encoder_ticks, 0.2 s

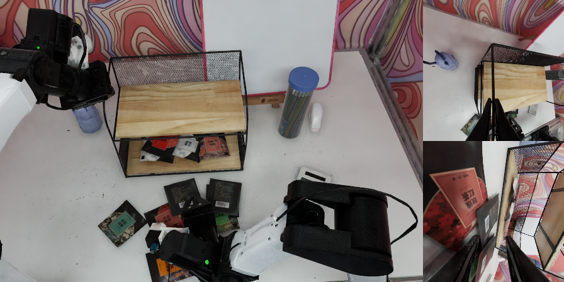R joints 75 111 42 20 55 -48, 229 19 29, 90 15 -41, 41 8 91, 45. L joints -13 91 91 -53 12 -21, 399 183 241, 52 -32 -79, -1 -93 37, 4. Camera -120 -1 790, 57 -3 -82, -6 -100 -1
2905,3309,2528,2277,2679,1501,45,1905,3087,3082,1444,2180,1809,4

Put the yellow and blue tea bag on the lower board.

2891,3320,2545,2287,2663,1482,46,1904,3095,3095,1417,2182,1810,0
